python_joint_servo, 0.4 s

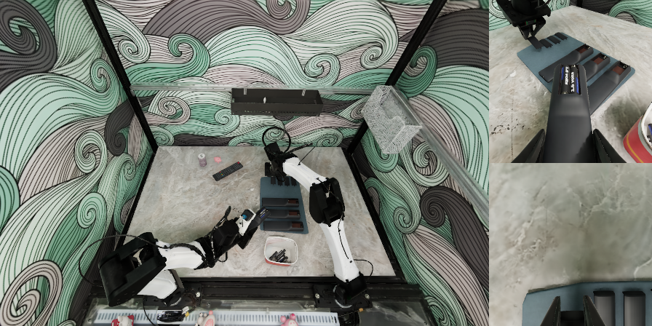R joints 24 142 121 -45 11 23, 536 -94 46, 45 -1 -89, -2 -100 0, 23. L joints -53 80 20 33 -8 -3, 231 27 95, 63 -63 -45, -71 -71 0, 44. Camera -119 64 901, 64 -1 -77, 1 -100 2
right.servo_j([0.424, 2.477, 2.110, -0.781, 0.194, 0.401])
right.gripper.move(0.023)
left.servo_j([-0.928, 1.391, 0.342, 0.575, -0.142, -0.060])
left.gripper.move(0.044)

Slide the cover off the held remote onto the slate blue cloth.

right.servo_j([0.414, 2.509, 2.109, -0.750, 0.190, 0.385])
right.gripper.move(0.019)
left.gripper.move(0.000)
